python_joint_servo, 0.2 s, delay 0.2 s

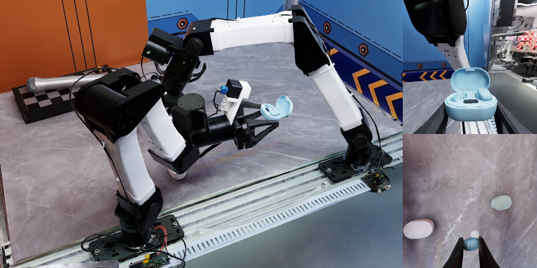R joints 58 126 115 -54 -3 -34, 270 152 128, 19 39 -90, 98 2 21, 19. L joints -65 79 13 75 36 -6, 49 -37 207, -19 -97 13, -98 20 1, 57. Camera -623 446 790, 71 -34 -61, -42 -91 0
right.servo_j([1.019, 2.197, 2.008, -0.943, -0.045, -0.601])
right.gripper.move(0.019)
left.servo_j([-1.135, 1.384, 0.225, 1.317, 0.626, -0.101])
left.gripper.move(0.057)

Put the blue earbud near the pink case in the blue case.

right.servo_j([1.012, 1.997, 1.994, -1.160, 0.062, -0.821])
right.gripper.move(0.015)
left.servo_j([-1.043, 1.504, 0.237, 1.383, 0.676, -0.073])
left.gripper.move(0.047)
